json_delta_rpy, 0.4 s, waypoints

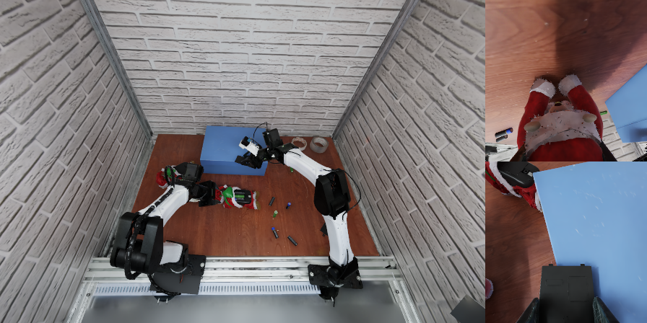R 450 82 141, 17 77 -61, 97 -24 -3, 46. L 267 188 91, 30 -54 -79, 95 15 26, 48. Camera -135 83 886, 61 1 -79, 7 -100 4

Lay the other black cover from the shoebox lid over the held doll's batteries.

{"right": {"position": {"x": -141.3, "y": -16.8, "z": 6.8}, "rotation": {"roll": 7.0, "pitch": -7.2, "yaw": 16.4}, "grip": 0.44}, "left": {"position": {"x": -0.2, "y": -0.2, "z": 0.3}, "grip": 0.40}}
